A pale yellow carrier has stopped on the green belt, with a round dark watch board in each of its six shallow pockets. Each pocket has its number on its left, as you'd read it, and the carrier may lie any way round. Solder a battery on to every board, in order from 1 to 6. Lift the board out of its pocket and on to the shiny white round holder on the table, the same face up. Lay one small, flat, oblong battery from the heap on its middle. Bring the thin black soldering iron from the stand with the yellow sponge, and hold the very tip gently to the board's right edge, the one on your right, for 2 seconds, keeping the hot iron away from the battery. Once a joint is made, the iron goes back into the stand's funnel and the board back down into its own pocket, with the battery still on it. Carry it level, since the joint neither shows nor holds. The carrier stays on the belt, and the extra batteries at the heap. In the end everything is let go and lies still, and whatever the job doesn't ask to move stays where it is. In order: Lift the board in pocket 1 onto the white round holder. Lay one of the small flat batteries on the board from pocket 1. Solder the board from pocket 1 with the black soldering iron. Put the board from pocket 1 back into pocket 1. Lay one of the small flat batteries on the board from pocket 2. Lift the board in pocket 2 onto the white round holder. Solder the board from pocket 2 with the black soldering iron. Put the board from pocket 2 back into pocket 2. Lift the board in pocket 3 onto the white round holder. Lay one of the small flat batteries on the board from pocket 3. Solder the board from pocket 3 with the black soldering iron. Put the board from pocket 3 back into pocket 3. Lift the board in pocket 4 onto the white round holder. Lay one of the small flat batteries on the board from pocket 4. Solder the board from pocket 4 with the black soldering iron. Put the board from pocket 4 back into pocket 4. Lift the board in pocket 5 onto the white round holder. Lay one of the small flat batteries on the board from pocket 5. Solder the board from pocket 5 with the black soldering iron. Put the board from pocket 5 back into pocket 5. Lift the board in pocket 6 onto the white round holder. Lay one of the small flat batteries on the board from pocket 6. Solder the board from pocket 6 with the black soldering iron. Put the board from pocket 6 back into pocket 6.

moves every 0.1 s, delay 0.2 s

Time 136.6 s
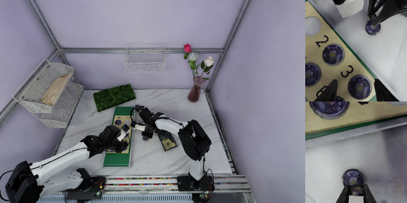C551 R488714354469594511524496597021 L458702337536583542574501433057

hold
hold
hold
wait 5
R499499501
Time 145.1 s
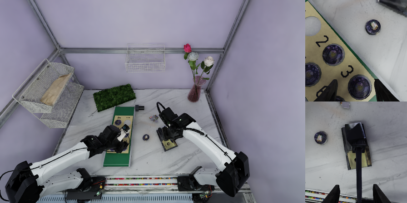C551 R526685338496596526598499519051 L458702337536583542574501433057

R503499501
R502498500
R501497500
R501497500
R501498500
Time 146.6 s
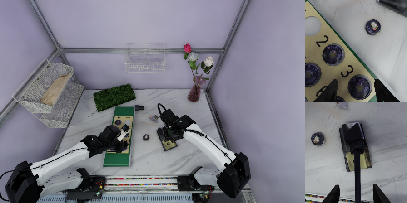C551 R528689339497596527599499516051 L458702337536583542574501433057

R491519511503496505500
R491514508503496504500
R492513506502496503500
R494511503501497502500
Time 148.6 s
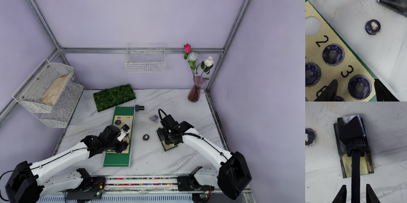C551 R528699338496596528598499518029 L458702337536583542574501433057

R499500500500500501470
R499500500500500501470
R500501500500500500488
R499501500500500501487
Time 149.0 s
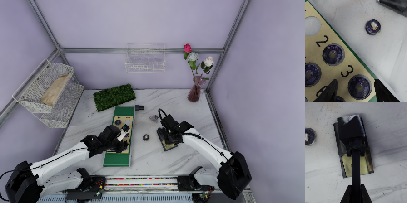C551 R528699338496596528598498518012 L458702337536583542574501433057

R500501500500500500487
R500498499
R500495497
R501492495
R501489494
R502488493
R502488492
R502488492
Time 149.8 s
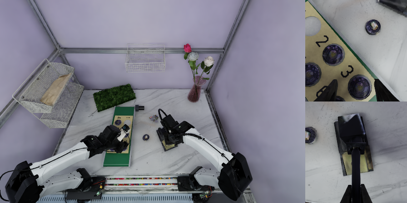C551 R529697337497596527598498518013 L458702337536583542574501433057

R502488492
R502488492
R502489492
R502489492
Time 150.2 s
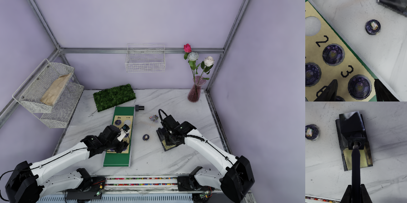C551 R529694335496596527598499518013 L458702337536583542574501433057

R502488492
R503488492
R503488492
R503489492
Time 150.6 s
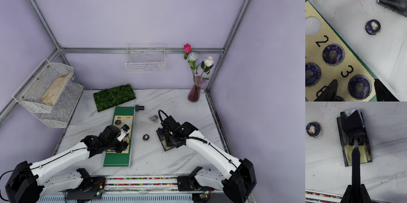C551 R529692332496596527598499518013 L458702337536583542574501433057

R503489492
R503489492
R504489492
R505486490
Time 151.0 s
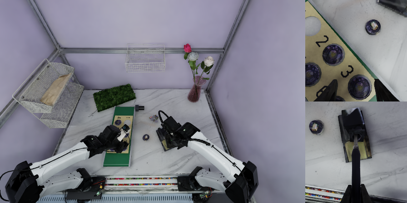C551 R529689329496596527598499519013 L458702337536583542574501433057

R506484487
R506479483
R507476479
R506479483501499499490
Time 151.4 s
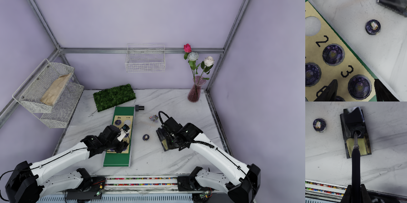C551 R529684326495596527598500519013 L458702337536583542574501433057

R505484488500498498490
R499488500501492498490
R491488509502486498490
R485490514503482499490
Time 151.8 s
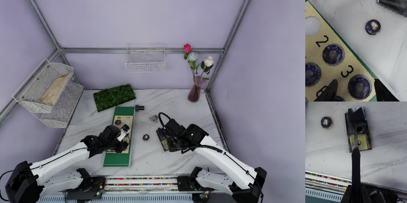C551 R529677322493596529598501522013 L458702337536583542574501433057

R482493515503480500490
R480503516503480501490
R479510517503480502490
R475520519504477503490
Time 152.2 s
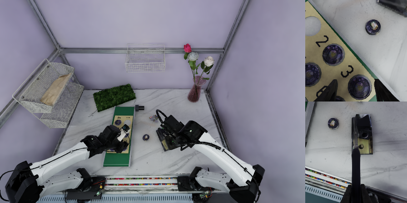C551 R526675325490595529593499536013 L458702337536583542574501433057

R474529520504475502490
R479526515503479502490
R479523515503481503490
R479520515504483504490
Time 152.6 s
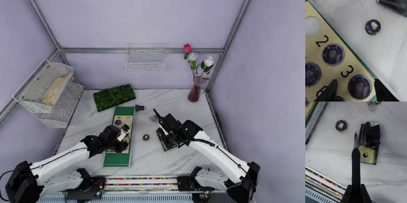C551 R521680329484595529585498552013 L458702337536583542574501433057

R481520513503485503490
R486521510502489502490
R490519507501492502490
R493517505500495502490
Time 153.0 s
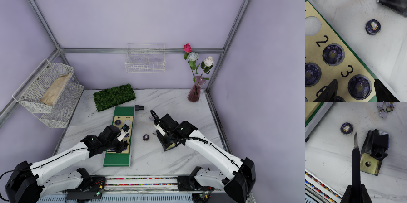C551 R517686332479594528577498564013 L458702337536583542574501433057

R495516503499497501490
R495515503
R496515502
R497515501498498500490
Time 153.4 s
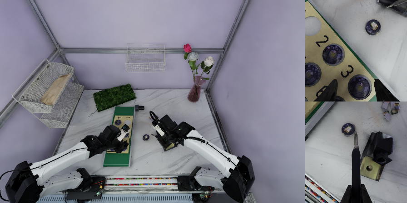C551 R516689333478594528575498567013 L458702337536583542574501433057

R497516501497498499490
R497513501497498499490
R498511500498498500490
R498508500
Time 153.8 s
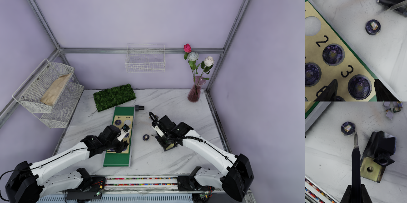C551 R516692334479594527574498567013 L458702337536583542574501433057

R498507500
R499507500
R499507500
R499506499
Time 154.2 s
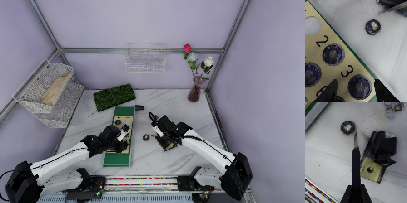C551 R515693334479594526574498567013 L458702337536583542574501433057

R498503500
hold
hold
hold
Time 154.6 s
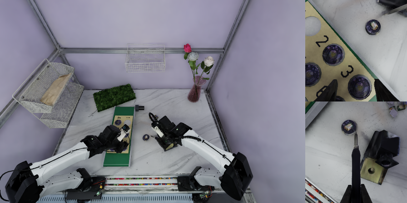C551 R515694334478594525573499568013 L458702337536583542574501433057

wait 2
R498500500
R495501500
R495500500
R493500501499501499490
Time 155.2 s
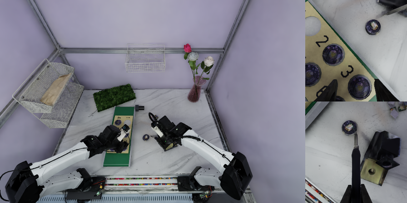C551 R515695334478594525573499568013 L458702337536583542574501433057

R491500501
R491499501
R493497503501501500490
R495495504
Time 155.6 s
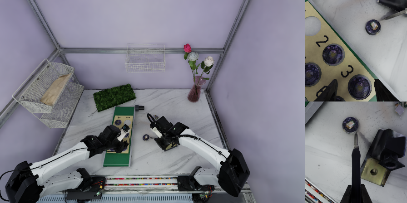C551 R514697333480596521573499569013 L458702337536583542574501433057

R496495504
R496494504
R496494504
R496494504
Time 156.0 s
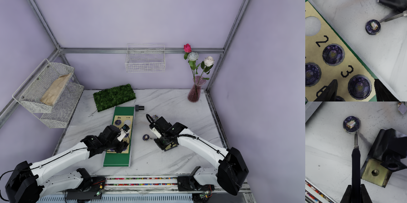C551 R513698333481596521573499569013 L458702337536583542574501433057

R496494504
R496494503
R497494503
R498496502
R500498501
hold
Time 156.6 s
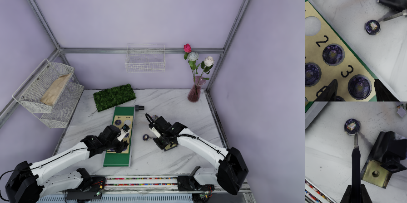C551 R512697334480595522573500569013 L458702337536583542574501433057

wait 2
R501501500499500499490
R501503500498500499490
R501505499498500498490
R502506498497500498490
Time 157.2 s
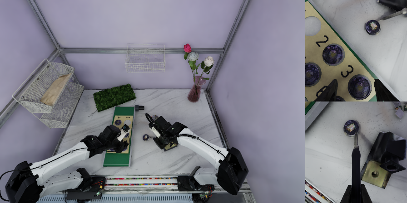C551 R512697334480595523573499568013 L458702337536583542574501433057

R502505498498500498490
R502503498
R502502498
R502502498
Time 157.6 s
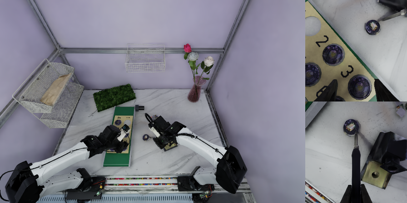C551 R512698334481596522573499568013 L458702337536583542574501433057

R502502498
R502502498
R502502498
R502502499
R501502499
R501501499
R501501499
R501501499
R501501499
R501501499
R501501499
R501501499
R501501499
R501501499
R501501499
R501501499
R501501499
R501501499
R501501499
R501501499
R501501499
hold
R501501499
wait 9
R501496499501500501490
R501492500502500503490
R503481497503500503490
R504470495503500503490
R508459493502504502490 L504500502499500501500
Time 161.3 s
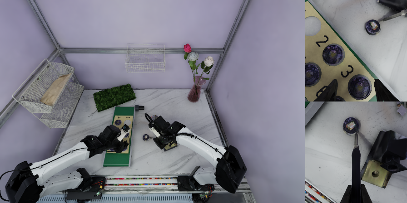C551 R513698334482596521573499568013 L458702337536583542574501433057

R511451493502509502490 L508500504
R510457494502510502490 L509500505498501501500
R516463490502515501490 L521499512497502502500
R520465487502519500490 L533498517496503503500
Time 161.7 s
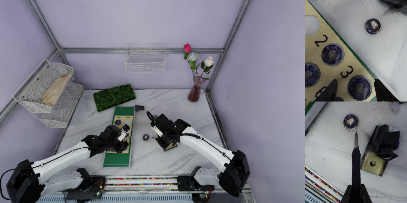C551 R516688331483597520576500565013 L458703337535584540574501433057

R515471491503516501490 L530498515497503503500
R511474495505515502490 L530500515496503503500
R509479497505514502490 L530502515496503504500
R509479497505513502490 L538504519494503506500
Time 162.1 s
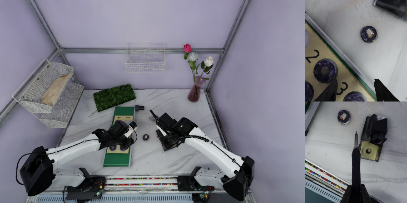C551 R521680326489597520584498554013 L466704341534587536572501431057

R505480501505510503490 L529505512495503505500
R507484500506512504490 L526509510495502505500
R510489498506515504490 L525513510494502506500
R511492496507516503490 L529516512494503506500
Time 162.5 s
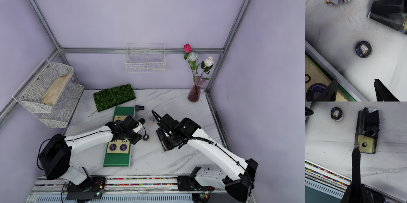C551 R525677324493598521589497545013 L477705348532590531569501428057

R514498495506517503490 L528518512494503506500
R514503495505517501490 L522517507494503506500
R513504496504516501490 L519514505495503505500
R508503500505513502490 L513516501496502504500
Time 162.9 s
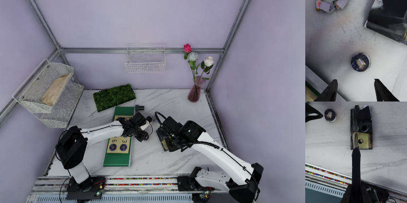C551 R529676321495597524595497532013 L486709353528592527568501427057

R505501503505510502490 L506518498496502504500
R503501505505508502490 L503518496497501504500
R501500506505506502490 L503516497497501503500
R501500506505505502490 L504514498
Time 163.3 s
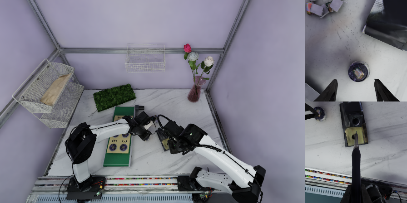C551 R532678319499597524598496521013 L489713354526594524567501426057

R500498506506504503490 L505511499
R498499509506503503490 L505512499
R497500511506502503490 L505513499
R496501513506501503490 L504513499
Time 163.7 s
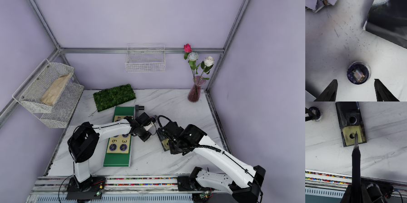C551 R533680318501597524598495517013 L489715354524594522567501426057

R495500512506501503490 L503513498
R495498512506501503490 L502512496
R495497511506500503490 L501511495
R495497510506500503490 L500511495
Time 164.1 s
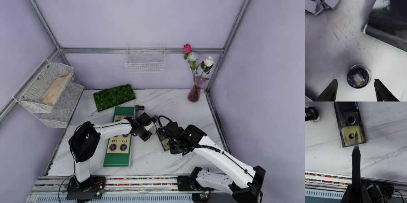C551 R533681319501597524599495516013 L490716355525594523567501426057

R495497510506500503490 L500511495
R495497510505500503490 L500511495
R496497508505500502490 L499510495
R498497506504500502490 L499507496
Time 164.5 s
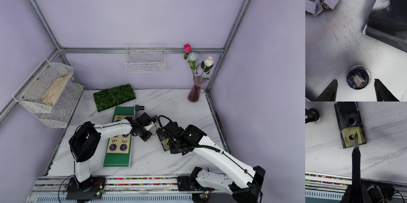C551 R533681319500597525599495516013 L491717355525594523567501426057

R499498503 L499503498
hold
hold
hold
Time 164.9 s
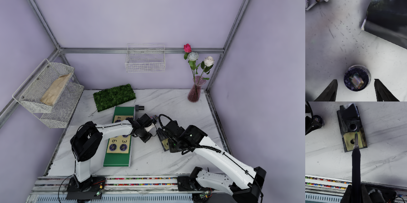C551 R532680321498596529599497516013 L490719354524595522566501425057

hold
R499503502
R497506504499499500490
R496508506 L499503500
R495508507498499500490 L499505500
R494508507 L498507500
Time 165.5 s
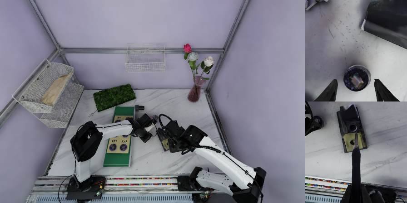C551 R532681322499596529599497516013 L490719354524595522566500425057

R494505505 L498506500
R494506504498498502490 L498506501
R494506503498498503490 L498506502
R494506502497498503490 L498506502
